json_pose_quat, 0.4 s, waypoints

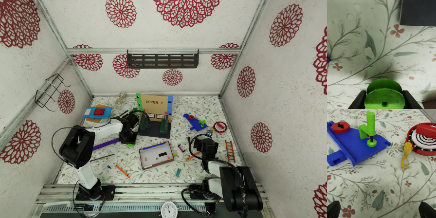R 287 -337 46, 82 -21 -54, -25 -97 0, 93. L 283 152 34, 2 -2 -100, -10 -100 2, 43. Camera -130 -64 879, 64 0 -77, -1 -100 0
{"right": {"position": [0.287, -0.337, 0.046], "rotation": [0.062, 0.870, -0.109, 0.477], "gripper": 0.093}, "left": {"position": [0.283, 0.152, 0.034], "rotation": [0.011, 0.999, -0.048, 0.012], "gripper": 0.043}}

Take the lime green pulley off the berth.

{"left": {"position": [0.279, 0.158, 0.022], "rotation": [0.003, 0.999, -0.048, -0.002], "gripper": 0.000}}
